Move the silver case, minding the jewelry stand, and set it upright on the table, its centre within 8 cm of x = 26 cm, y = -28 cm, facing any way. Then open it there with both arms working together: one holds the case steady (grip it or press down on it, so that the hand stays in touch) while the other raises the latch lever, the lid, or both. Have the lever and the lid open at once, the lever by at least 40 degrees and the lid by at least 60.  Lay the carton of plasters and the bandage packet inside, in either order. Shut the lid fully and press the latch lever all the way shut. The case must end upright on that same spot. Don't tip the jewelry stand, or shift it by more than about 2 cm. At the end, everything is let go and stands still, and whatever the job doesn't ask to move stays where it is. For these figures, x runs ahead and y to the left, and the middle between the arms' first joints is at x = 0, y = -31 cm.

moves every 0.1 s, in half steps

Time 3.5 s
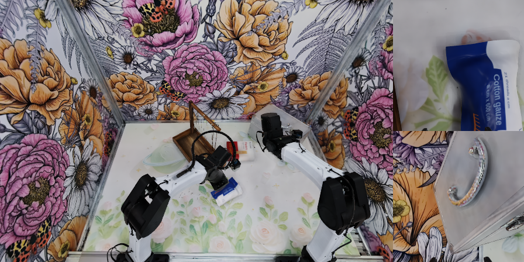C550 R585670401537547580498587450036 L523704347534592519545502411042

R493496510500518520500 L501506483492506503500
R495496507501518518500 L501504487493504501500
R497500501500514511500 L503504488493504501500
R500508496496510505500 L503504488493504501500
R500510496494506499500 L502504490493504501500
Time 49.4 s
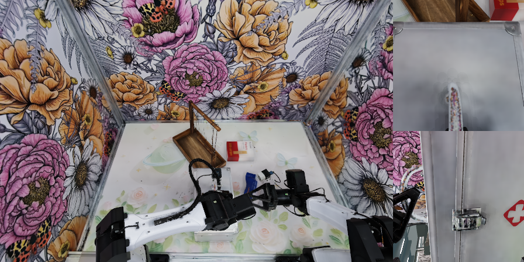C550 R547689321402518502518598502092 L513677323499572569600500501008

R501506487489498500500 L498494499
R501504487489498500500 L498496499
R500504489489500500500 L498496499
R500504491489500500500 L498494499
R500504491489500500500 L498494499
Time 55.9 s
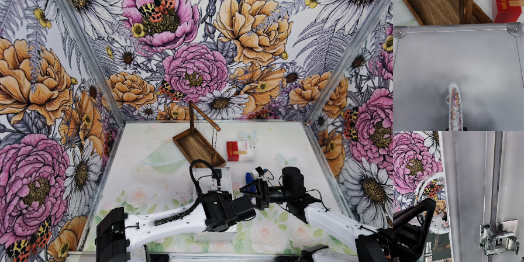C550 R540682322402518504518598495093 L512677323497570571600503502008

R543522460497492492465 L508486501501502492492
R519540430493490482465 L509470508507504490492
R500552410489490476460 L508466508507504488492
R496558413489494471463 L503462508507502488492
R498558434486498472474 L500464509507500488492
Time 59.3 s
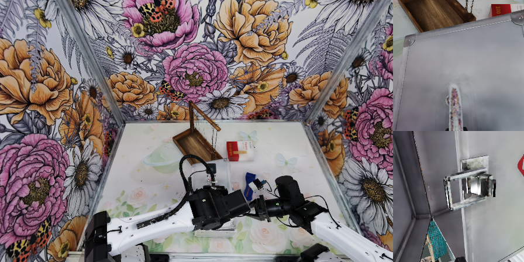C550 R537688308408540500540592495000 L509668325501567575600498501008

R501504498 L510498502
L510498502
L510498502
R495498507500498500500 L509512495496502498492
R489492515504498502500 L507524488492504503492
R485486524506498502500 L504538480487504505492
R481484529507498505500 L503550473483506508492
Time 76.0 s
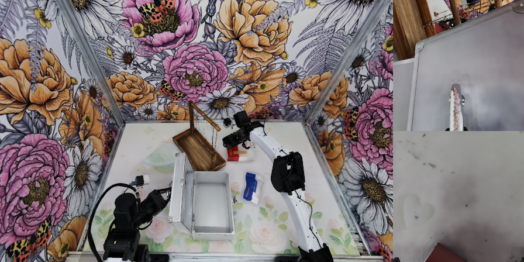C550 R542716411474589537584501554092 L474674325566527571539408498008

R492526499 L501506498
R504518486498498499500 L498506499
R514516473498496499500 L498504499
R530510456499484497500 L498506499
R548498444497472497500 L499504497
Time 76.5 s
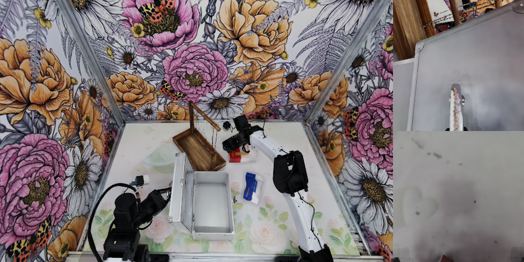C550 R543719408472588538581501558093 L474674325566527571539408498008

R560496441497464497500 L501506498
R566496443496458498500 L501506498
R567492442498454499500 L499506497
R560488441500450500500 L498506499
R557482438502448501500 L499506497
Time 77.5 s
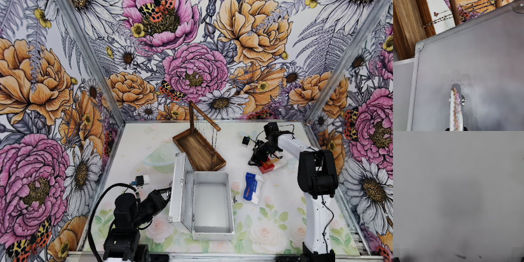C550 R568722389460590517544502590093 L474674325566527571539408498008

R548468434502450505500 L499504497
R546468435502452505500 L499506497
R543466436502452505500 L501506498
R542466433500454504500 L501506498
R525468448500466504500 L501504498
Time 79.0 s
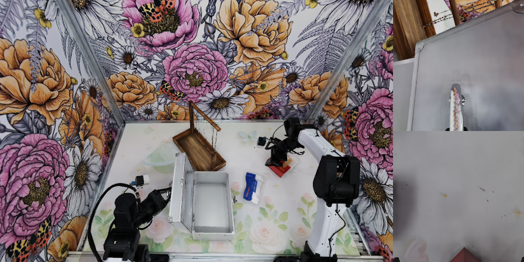C550 R582702379456589513525498597093 L474674325566527571539408498008

R505432485494522504500 L499504497
R501466483492512503500 L501504498
R498476484494508504500 L501506498
R497476488497506503500 L501504498
R496476489 L499506497
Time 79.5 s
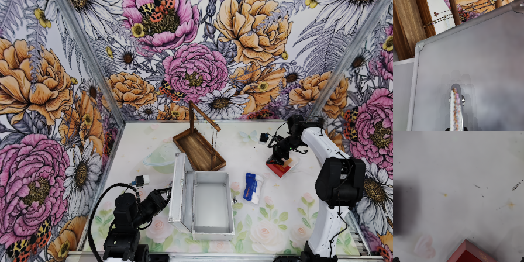C550 R582699378456589514531500595093 L474674325566527571540408498008

R496476489 L499506497
R498476490 L498504499
R496476489 L499506497
R498476490 L501506498
R497476492 L501504498
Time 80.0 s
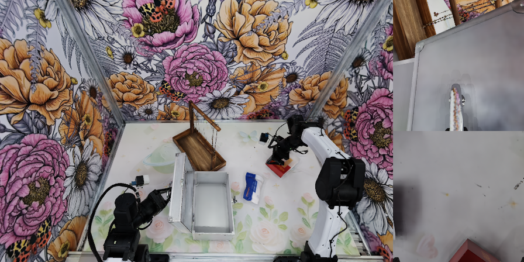C550 R582699378456589513531502595093 L474674325566527571540408498008

R497476492 L499506497
R497476492 L498506499
R497476492 L501506498
R496476494 L501504498
R497476492 L499506497
R498478495 L498504499
R498478495 L501504498
R497480497 L501506498
R497480497 L499504497
R497480497 L498504499
R497480497 L499504497
R497480497 L501504498
R497480497 L501504498
R497480497 L499504497
R497482497 L498504499
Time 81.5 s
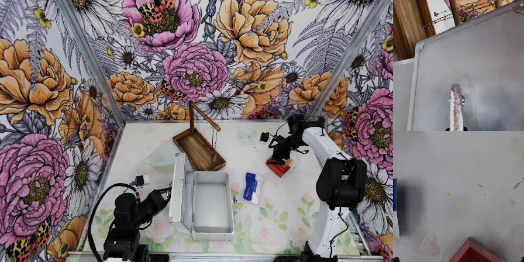C550 R582697377456589513532502595093 L474674325566527571540408498008

R498488499 L499504497
R498496499 L501504498
L501504498
L499504497
L498504499
R503502503501516498500 L498504499
R508502508502532494500 L501506498
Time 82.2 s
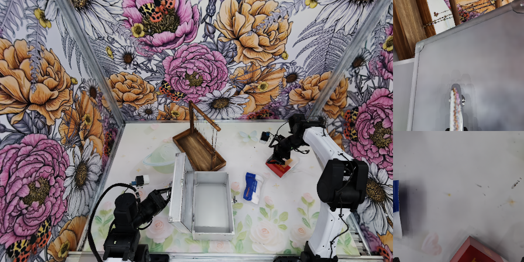C550 R582696376457589515536502593093 L474674325566527571540408498008

R511506509504546491500 L501506498
R515506515506552487500 L501504498
R518508523508556486500 L499504497
R515510526508556486500 L498504499
R517512527509558484500 L498504499
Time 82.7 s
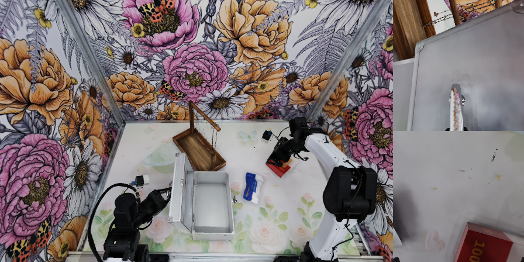C550 R585696375467591525560499580093 L474674325566527571540408498008

R518510529509558484500 L499506497
R520508528509560484500 L501504498
R520508528511560485500 L501504498
R522508525511560485500 L501504498
R522506525512560483500 L499504497
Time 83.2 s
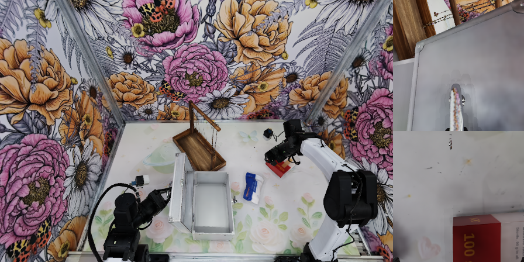C550 R588698377487593535585492552093 L474674325566527571540408498008

R524504526512562483500 L499504497
R524502526512562483500 L499504497
R525504522512562483500 L499504497
R526506520512562483500 L501504498
R527508523510562482500 L501506498
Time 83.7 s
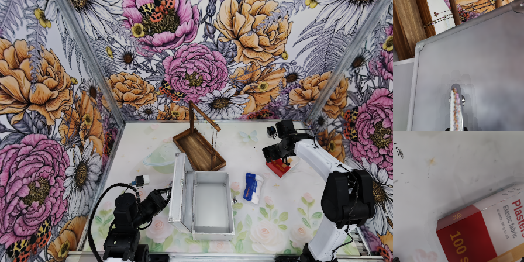C550 R590698379508592538597484520093 L474674325566527571540408498008

R527510523510562482500 L499504497
R528514525508562482500 L498504499
R529520519506562481500 L499504497
R529524515504562480500 L501504498
R529522513502562479500 L501504498
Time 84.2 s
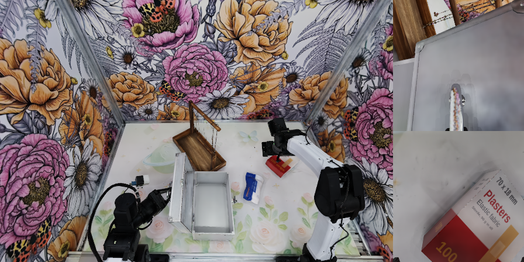C550 R593698382527589535596477484093 L474674325566527571540408498008

R529520513502562479500 L501504498
R529520508502562479500 L498504499
R530522502501560478500 L498504499
R529524499501560478500 L498504499
R529524499501560477500 L501504498
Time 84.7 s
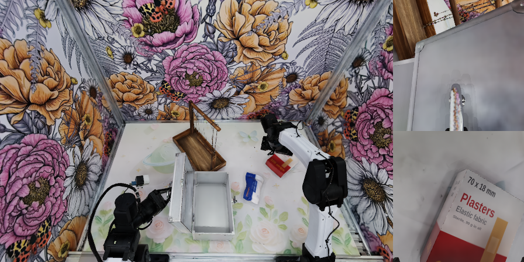C550 R597698385543587524583472451093 L474674325566527571540408498008

R528524497500560476500 L501504498
R527526494500560476500 L501504498
R526526491498560475500 L499504497
R528554486494542478500 L498504499
R529580484494526480500 L499504497
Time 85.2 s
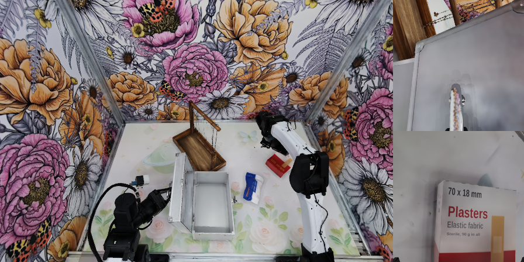C550 R599700388553584511561471426093 L474674325566527571540408498008

R537584470490512483500 L501504498
R541578472494506484500 L501504498
R546554470499502487500 L499504497
R551520472507502488500 L498504499
R539490491512500488500 L498504499
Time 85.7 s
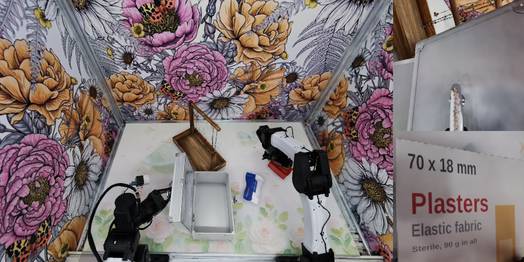C550 R605715376556583501556463426093 L474674325566527571540408498008

R526478509514498488500 L499504497
R517502516509496489500 L501504498
R514526508503496488500 L501504498
R512536498500498491500 L501504498
R508536497496500494500 L498504499
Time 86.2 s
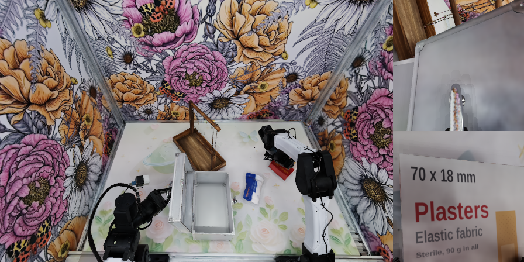C550 R606715377555583505556467424093 L474674325566527571540408498008

R507538494495500496500 L498504499
R507536494495500496500 L498504499
R504540491493500497500 L501504498
R502544490492500499500 L501504498
R501548487490502502500 L499504497
R498554484489502504500 L498504499
R497560481487502505500 L499504497
R497560481487502505500 L501504498
R499560482488502503500 L501504498
R497560481488502503500 L501504498
R497560481488502503495 L501504498
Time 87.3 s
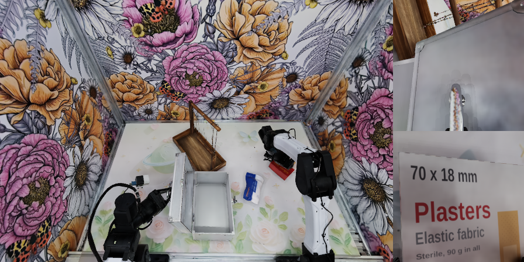C550 R606716377555583505556467424092 L474674325566527571540408498008

R499558482488502503495 L499504497
R499560482488502503495 L498504499
R496560483489502506495 L498504499
R496560485489502506495 L501504498
R496560485489502506495 L501504498
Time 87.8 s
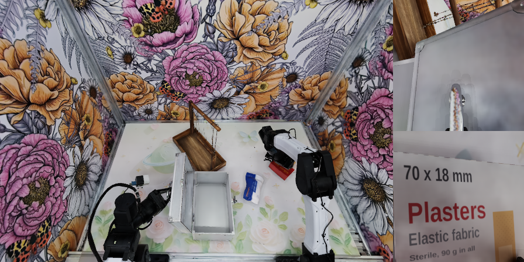C550 R606715377556583504556466424085 L474674325566527571540408498008

R494560484489502506495 L501504498
R494560484489502506495 L499504497
R494560484489502506495 L499504497
R494560484489502506508 L498504499
R496560485489502506500 L501504498
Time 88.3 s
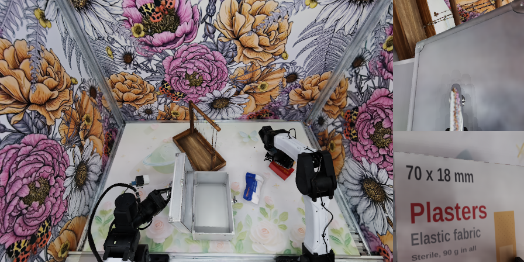C550 R606715377556583504556466424083 L474674325566527571540408498008

R496560485489502506500 L501504498
R495560487491502507500 L501504498
R495560487491502507500 L498504499
R496560485489502506500 L499504497
R494560484489502506500 L499504497
R494562484489502506500 L501504498
R496560485489502506500 L501504498
R496560485489502506500 L501504498
R496560485489502506500 L498504499
R496560485489502506500 L498504499
R496562485491502507500 L498504499
R495560487491502507500 L501504498
R496560485489502506500 L501504498
R495560482489502506500 L501504498
R495560482489502506500 L498504499
R496560485489502506500 L498504499
R494560484489502506500 L499504497
R494560484489502506500 L501504498
R496560485489502506500 L501504498
R496560485489502506500 L499504497
R496560485489502506500 L499504497
R496560485489502506500 L499504497
R496560485491502507500 L501504498
R492554477498504514500 L501504498
R492546468503504523500 L501504498
R494538458512504533500 L499504497
R494534454515504541500 L499504497
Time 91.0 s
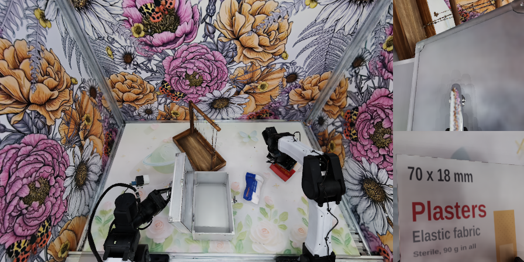C550 R606714374550586511558476422082 L474674325566527571540408498008

R499532452520504544500 L499504497
R501530457525502543500 L501504498
R503532458527500542500 L501504498
R505534459528500541500 L499504497
R506542455526500540500 L498504499
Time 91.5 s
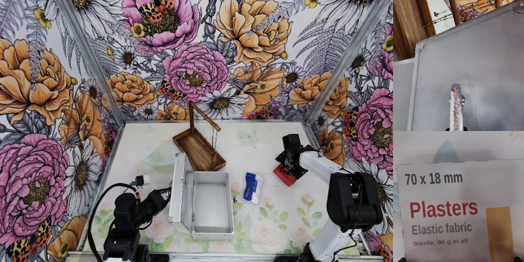C550 R609710368530590531557509418082 L474674325566527571540408498008

R506550450522500540500 L498504499
R507560444520502539500 L501504498
R507570438517502540495 L501504498
R509580434513504540495 L501504498
R506588431510504542495 L498504499
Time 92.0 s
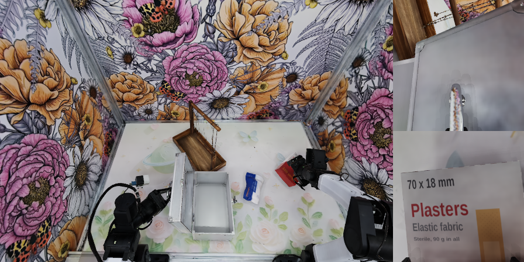C550 R613706364508579561548551429076 L474674325566527571540408498008

R503594432507506540495 L498504499
R502602429504508541495 L499504497
R502608429502508540495 L501504498
R502612429501510542495 L501504498
R497614431487508531500 L499504497
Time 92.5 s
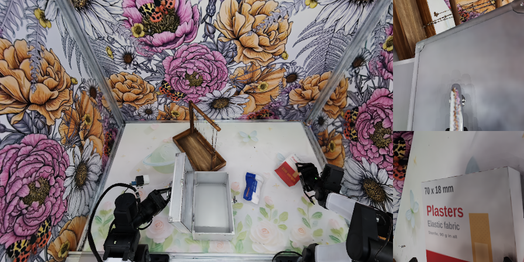C550 R616705361493556582534579449065 L474674325566527571540408498008

R493608436473508521500 L499504497
R496590448467506510511 L499504497
R504578451467508505511 L501504498
R512562457471508501516 L501504498
R519548467476506496511 L499504497
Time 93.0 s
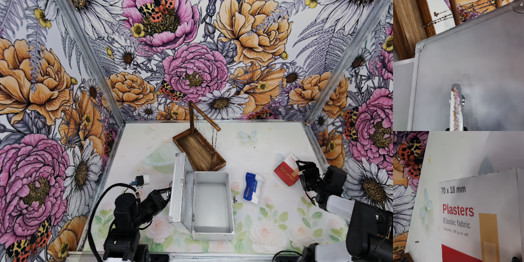C550 R616703362490551586533583455081 L474674325566527571540408498008

R523532471474506491514 L498504499
R526514481475504487509 L498504499
R523506477463500480505 L501504498
R524496475454498476500 L501504498
R519492482449496471500 L501504498
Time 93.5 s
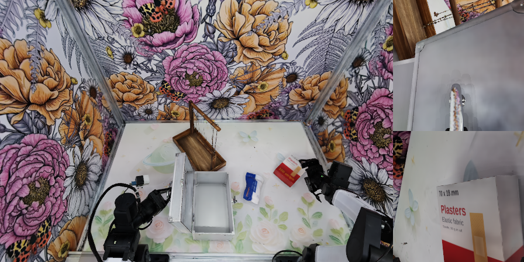C550 R619700360493564576537573442092 L474674325566527571540408498008

R511494485448494469500 L498504499
R501510483444492469500 L498504499
R500520480441492470500 L498504499
R503526482439492469500 L501504498
R508526482437492469500 L501504498
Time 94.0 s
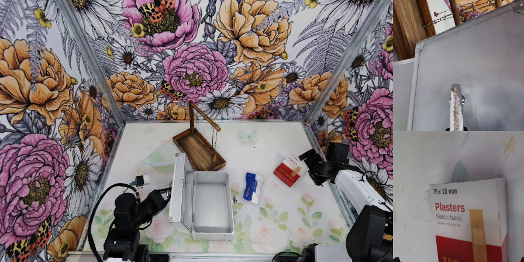C550 R618694361501583555550548427092 L474674325566527571540408498008

R507522483439492469500 L501504498
R510518482440492467500 L498504499
R508516482440492467500 L498504499
R509516480440492467500 L498504499
R511532481451492472495 L501504498
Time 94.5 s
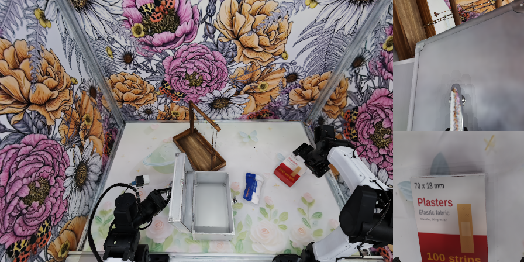C550 R617693362511595528558517421092 L474674325566527571540408498008

R514546478462494477495 L501504498
R514552478471496481495 L501504498
R514548488480496485495 L498504499
R510544498488496488495 L498504499
R509544500491496490495 L498504499
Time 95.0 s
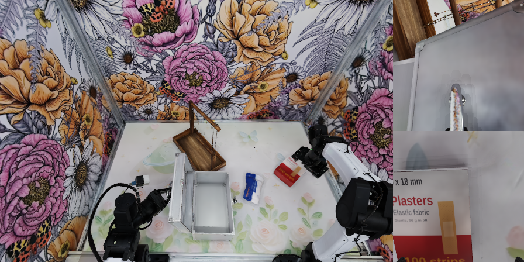C550 R618697359515597517559505420083 L474674325566527571540408498008

R506546501491496490495 L501504498
R507546503493496491495 L501504498
R508544506493496491495 L499504497
R508538506495496491500 L498504499
R508534506495496491500 L498504499
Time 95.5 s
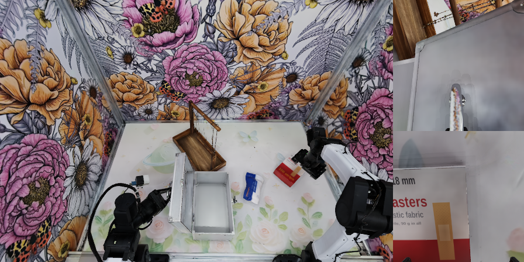C550 R618700359515597516559504420075 L474674325566527571540408498008

R507530505495496491500 L501504498
R507528505493496491500 L501504498
R507528503493496491500 L501504498
R507528503493496491500 L498504499
R507528503493496491500 L498504499
R507528503493496491500 L498504499
R507528503493496491500 L501504498
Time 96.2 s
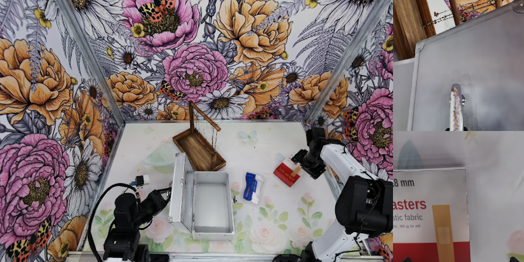C550 R618701359517597516560503420075 L474674325566527571540408498008

R506524502494496493500 L501504498
R504514502498498495500 L501504498
R504504502 L498504499
L498504499
L498504499
